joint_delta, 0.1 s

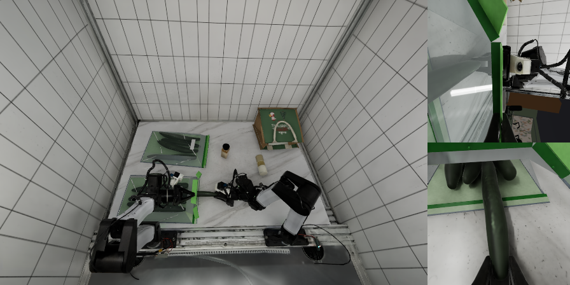R joints 45 103 24 47 -30 -17, 199 16 19, 16 87 -47, 98 -18 0, 18. L joints -2 64 14 -5 74 -34, 170 135 101, 11 -97 -23, -1 -23 97, 1. Camera -137 67 909, 61 -4 -79, -2 -100 3

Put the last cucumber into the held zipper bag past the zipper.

R502503503512498506493 L500500500500500500499
